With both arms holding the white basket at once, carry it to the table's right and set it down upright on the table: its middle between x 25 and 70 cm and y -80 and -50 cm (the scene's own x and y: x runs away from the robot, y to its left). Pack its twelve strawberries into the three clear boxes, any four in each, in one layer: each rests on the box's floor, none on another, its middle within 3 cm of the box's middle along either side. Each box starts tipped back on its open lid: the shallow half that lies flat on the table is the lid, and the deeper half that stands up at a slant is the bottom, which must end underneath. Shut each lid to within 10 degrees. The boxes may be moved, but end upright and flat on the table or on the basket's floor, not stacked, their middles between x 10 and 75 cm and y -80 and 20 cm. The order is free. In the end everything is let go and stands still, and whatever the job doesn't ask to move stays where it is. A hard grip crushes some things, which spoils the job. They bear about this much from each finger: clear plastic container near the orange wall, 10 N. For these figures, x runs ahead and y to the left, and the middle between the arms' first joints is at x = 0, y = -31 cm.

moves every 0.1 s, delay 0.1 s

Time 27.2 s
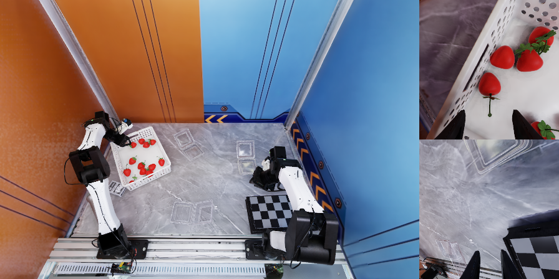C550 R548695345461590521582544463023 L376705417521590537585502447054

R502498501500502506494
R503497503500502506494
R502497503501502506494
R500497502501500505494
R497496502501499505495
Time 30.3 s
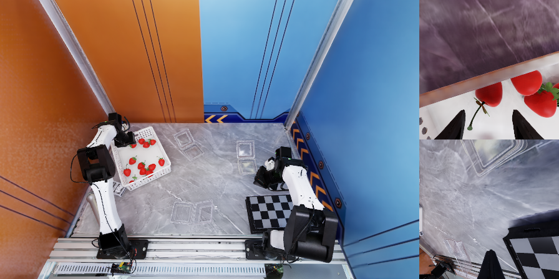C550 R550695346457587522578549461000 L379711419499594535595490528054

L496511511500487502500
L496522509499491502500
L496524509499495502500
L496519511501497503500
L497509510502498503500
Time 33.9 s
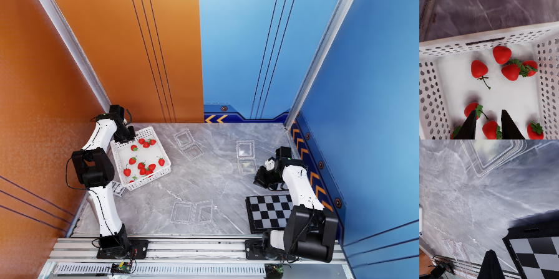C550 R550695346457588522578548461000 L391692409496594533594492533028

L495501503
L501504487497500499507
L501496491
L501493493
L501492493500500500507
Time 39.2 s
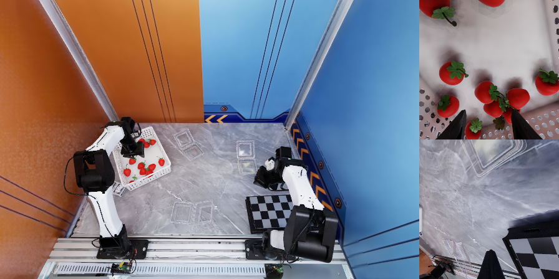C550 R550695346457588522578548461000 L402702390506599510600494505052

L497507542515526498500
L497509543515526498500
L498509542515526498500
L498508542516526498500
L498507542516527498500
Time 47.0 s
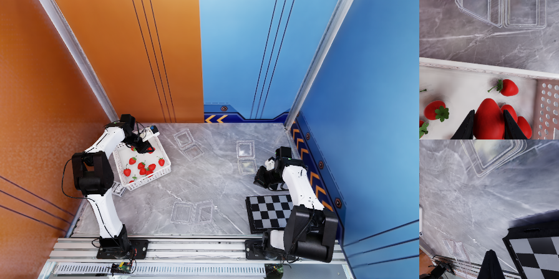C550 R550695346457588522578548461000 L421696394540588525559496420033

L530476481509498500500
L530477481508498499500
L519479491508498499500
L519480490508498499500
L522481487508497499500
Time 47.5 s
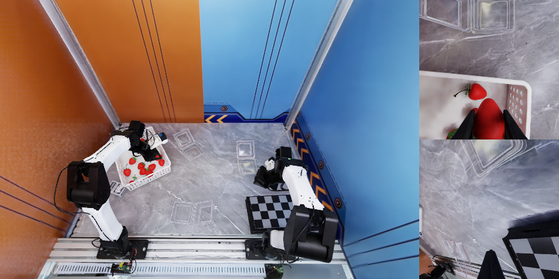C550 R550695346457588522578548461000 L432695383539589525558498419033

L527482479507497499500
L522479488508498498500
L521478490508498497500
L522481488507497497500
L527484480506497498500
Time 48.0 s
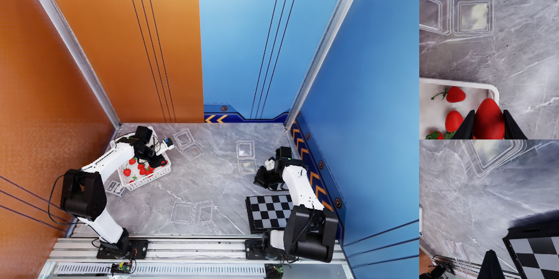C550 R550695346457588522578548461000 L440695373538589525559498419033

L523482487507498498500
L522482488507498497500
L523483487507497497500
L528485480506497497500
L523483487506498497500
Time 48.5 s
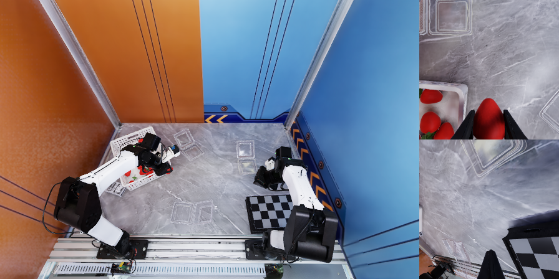C550 R550695346457588522578548461000 L451695362537590523557498418033

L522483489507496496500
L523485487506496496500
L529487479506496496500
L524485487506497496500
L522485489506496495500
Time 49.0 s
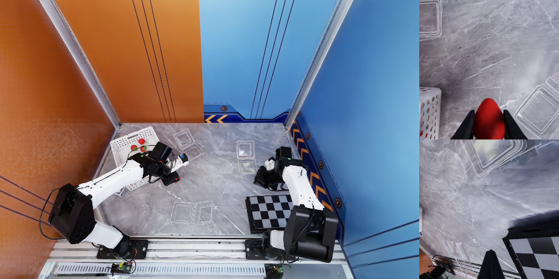C550 R550695346457588522578548461000 L461696350537590522555498416033

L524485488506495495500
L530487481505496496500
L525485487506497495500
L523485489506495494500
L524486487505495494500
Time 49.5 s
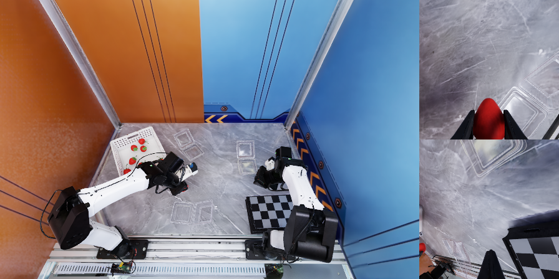C550 R550695346457588522578548461000 L469697342536591521555498417033

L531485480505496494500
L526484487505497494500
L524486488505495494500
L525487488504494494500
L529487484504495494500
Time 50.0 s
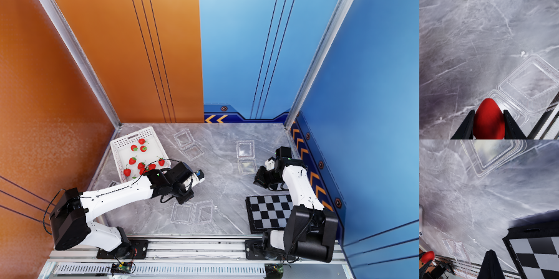C550 R550695346457588522578548461000 L477697332535591522555499416033

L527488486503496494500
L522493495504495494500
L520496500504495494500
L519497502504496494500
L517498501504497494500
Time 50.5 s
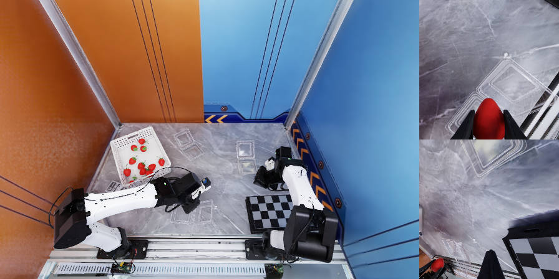C550 R550695346457588522578548461000 L484699325535591522555499417033

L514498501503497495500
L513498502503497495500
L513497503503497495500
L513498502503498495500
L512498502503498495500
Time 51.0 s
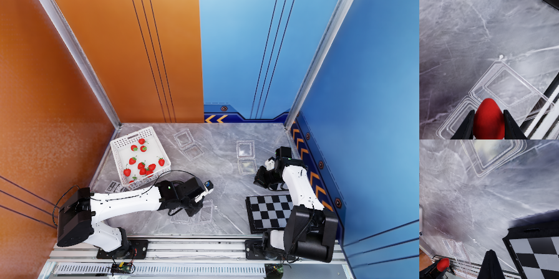C550 R550695346457588522578548461000 L486701323535591522556499417033

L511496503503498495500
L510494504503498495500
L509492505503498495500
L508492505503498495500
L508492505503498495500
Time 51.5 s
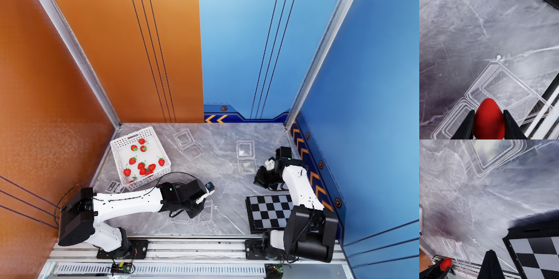C550 R550695346457588522578548461000 L487702322535591523556499417033

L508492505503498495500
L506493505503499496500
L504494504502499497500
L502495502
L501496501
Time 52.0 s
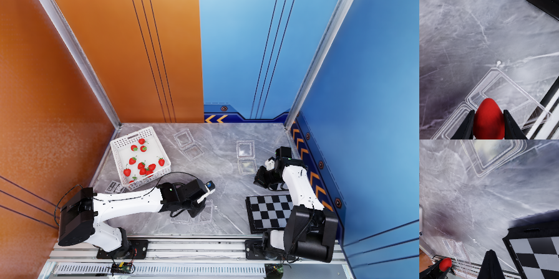C550 R550695346457588522578548461000 L489701324538589525558499418033

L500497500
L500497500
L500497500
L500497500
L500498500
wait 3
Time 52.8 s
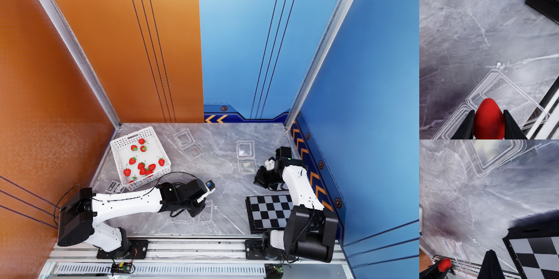C550 R550695346457588522578548461000 L489701324539589526558498418033

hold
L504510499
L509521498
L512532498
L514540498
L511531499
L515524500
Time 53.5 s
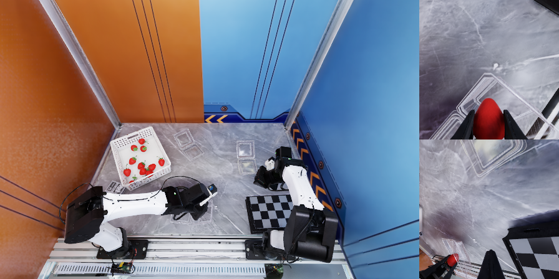C550 R550695346457588522578548461000 L491710322538589525557499418033

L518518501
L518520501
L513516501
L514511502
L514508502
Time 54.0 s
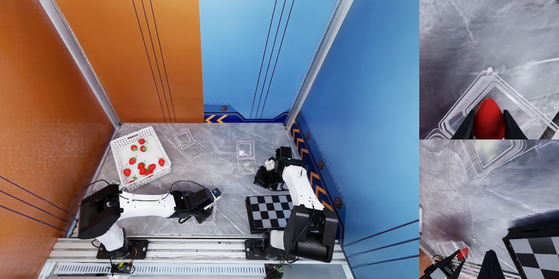C550 R550695346457588522578548461000 L495715322538589525557498418033

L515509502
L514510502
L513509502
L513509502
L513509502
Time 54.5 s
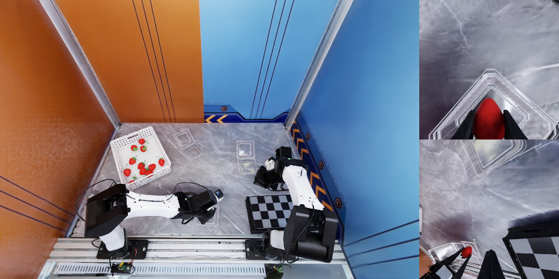C550 R550695346457588522578548461000 L498718321539589525557498418033

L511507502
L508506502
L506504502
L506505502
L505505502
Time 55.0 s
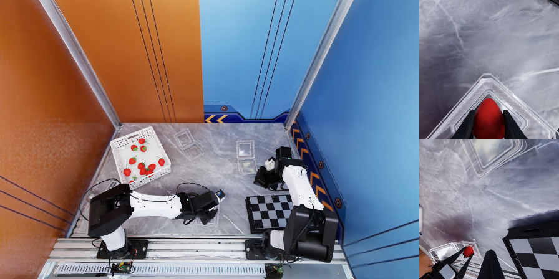C550 R550695346457588522578548461000 L500718322539588526557498418033

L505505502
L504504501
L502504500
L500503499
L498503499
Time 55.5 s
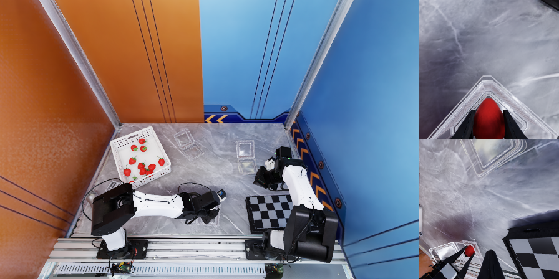C550 R550695346457588522578548461000 L502719322539588526558499418033

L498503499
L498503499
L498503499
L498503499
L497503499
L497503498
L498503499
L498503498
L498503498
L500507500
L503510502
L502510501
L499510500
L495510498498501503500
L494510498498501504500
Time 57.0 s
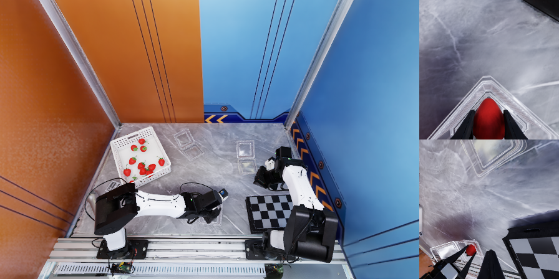C550 R550695346457588522578548461000 L504719323541587527558498418033

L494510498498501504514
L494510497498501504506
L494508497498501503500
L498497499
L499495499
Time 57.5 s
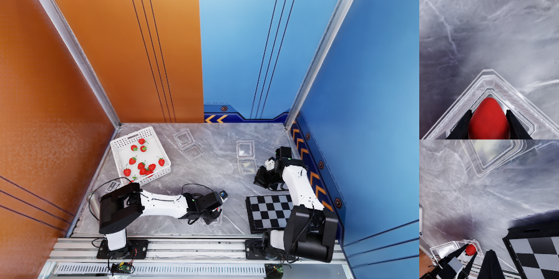C550 R550695346457588522578548461000 L503722323537589526558499418039

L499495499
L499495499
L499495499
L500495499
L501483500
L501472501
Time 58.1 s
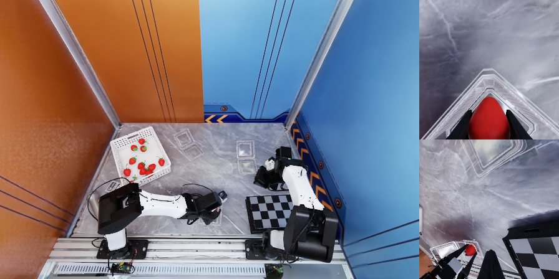C550 R550695346457588522578548461000 L501722322537590525557499418039

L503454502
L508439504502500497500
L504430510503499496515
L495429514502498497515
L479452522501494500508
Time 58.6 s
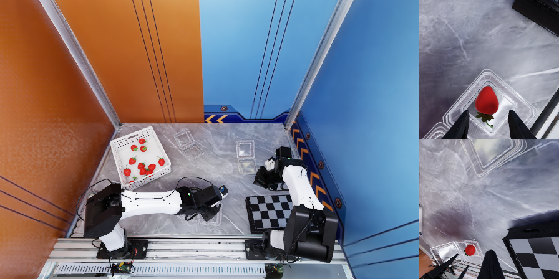C550 R550695346457588522578548461000 L501703322539589525557498418053

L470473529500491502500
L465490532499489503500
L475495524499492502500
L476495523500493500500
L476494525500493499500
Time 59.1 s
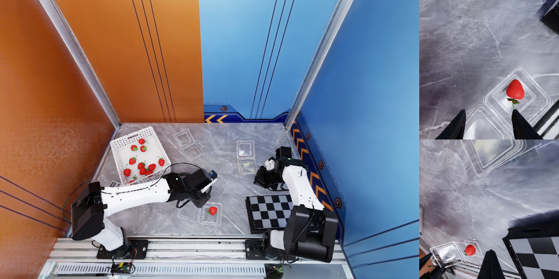C550 R550695346457588522578548461000 L490698333532591527567499426053

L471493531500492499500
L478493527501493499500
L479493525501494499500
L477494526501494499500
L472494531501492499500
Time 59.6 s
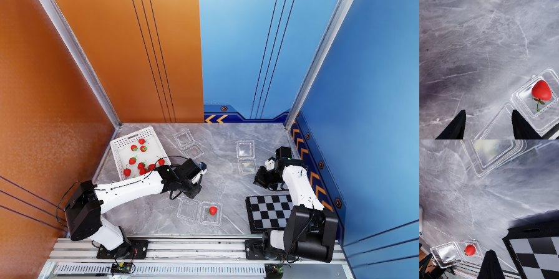C550 R550695346457588522578548461000 L479697342529592528574497433053

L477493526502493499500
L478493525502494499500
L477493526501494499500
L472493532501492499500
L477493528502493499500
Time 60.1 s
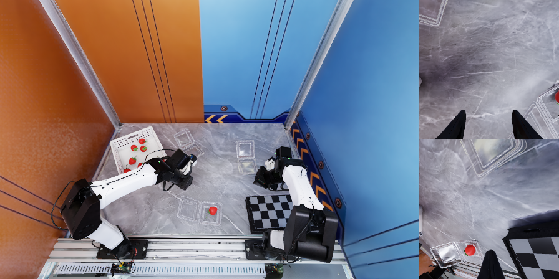C550 R550695346457588522578548461000 L466698353523592530582498443053

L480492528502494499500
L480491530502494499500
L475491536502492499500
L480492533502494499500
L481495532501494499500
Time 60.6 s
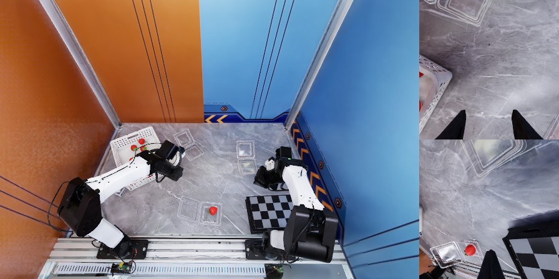C550 R550695346457588522578548461000 L455696362520592533588498453053

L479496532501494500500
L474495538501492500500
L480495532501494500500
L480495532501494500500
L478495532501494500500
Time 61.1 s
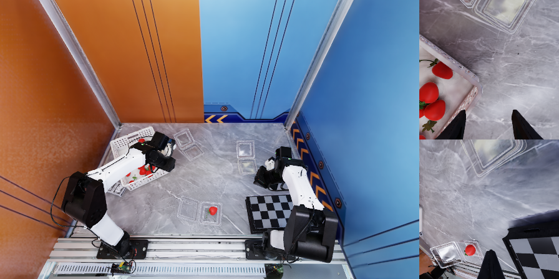C550 R550695346457588522578548461000 L445696372516593533592498462053

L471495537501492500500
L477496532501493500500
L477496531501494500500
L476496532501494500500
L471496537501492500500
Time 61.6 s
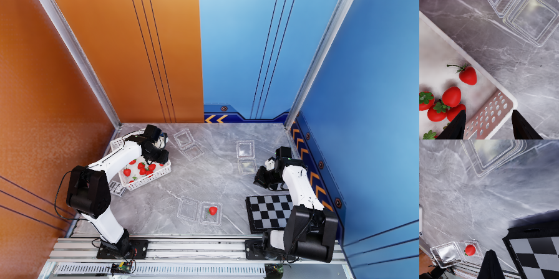C550 R550695346457588522578548461000 L435696382512594533596498471053

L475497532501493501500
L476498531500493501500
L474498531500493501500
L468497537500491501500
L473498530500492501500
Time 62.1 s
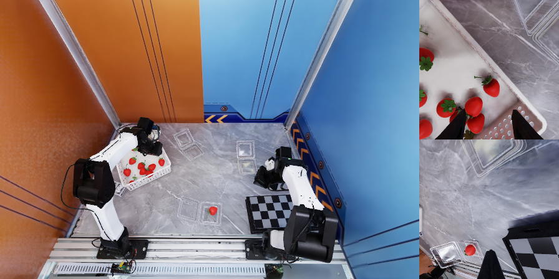C550 R550695346457588522578548461000 L424695393508594533598498482053

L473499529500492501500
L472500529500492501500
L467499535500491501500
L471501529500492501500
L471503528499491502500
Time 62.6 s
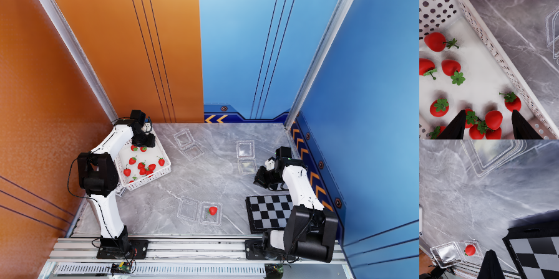C550 R550695346457588522578548461000 L413694404504594534600498492053

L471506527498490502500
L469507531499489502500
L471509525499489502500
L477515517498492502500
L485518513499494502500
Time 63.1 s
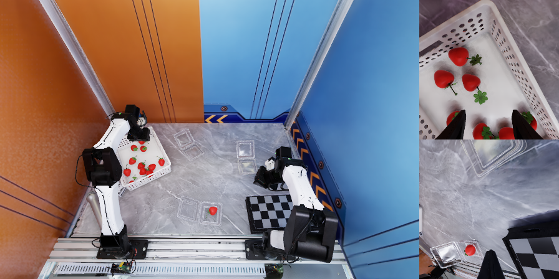C550 R550695346457588522578548461000 L404696412501595532600498501053

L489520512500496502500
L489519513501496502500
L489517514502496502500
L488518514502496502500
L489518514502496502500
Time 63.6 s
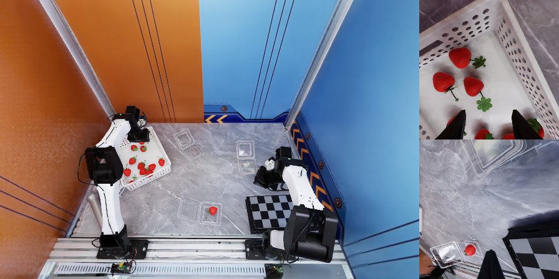C550 R550695346457588522578548461000 L403700414501595531600498502053

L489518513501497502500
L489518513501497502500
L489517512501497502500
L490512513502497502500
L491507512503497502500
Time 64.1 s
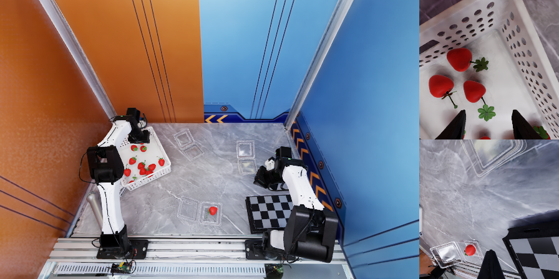C550 R550695346457588522578548461000 L402704414501596529600498502053

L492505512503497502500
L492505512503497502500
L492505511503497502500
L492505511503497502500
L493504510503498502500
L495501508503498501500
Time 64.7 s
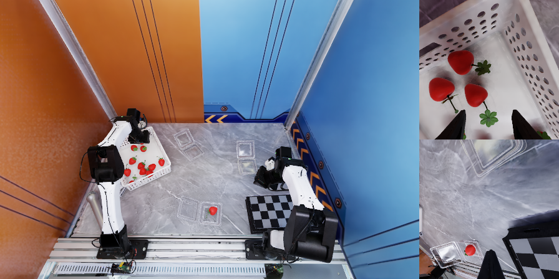C550 R550695346457588522578548461000 L401706416500595530600499504053

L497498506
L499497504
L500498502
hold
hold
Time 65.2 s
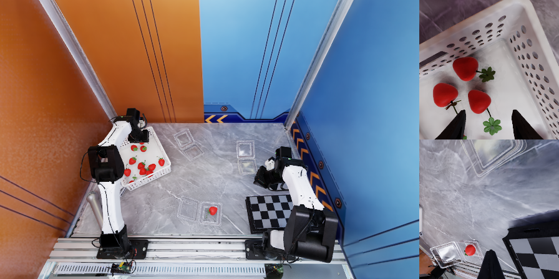C550 R550695346457588522578548461000 L400705418499595532600500505053

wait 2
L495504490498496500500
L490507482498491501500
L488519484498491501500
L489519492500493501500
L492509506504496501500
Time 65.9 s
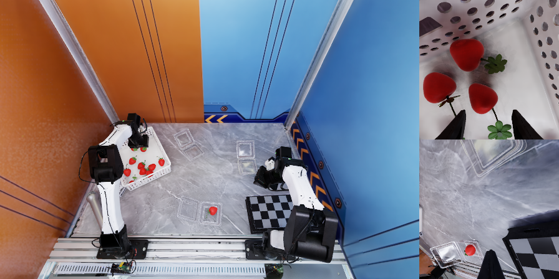C550 R550695346457588522578548461000 L398715413496597526599501512053

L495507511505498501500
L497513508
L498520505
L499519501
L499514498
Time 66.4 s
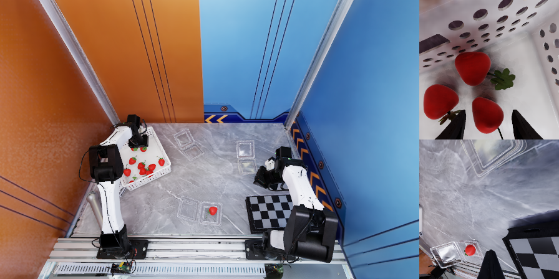C550 R550695346457588522578548461000 L397717417495595531599501514053

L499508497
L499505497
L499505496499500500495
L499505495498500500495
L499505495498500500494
